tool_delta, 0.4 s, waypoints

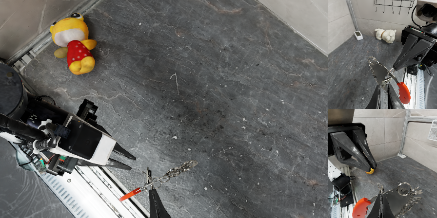R -12 408 -27, -28 17 94, 96 0 28, 1. L -58 389 29, 85 38 -37, -40 0 -92, 13. Camera 750, 0 97 26, 100 0 0

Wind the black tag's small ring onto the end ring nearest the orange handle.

R511502497499503500499 L497503500498499500501
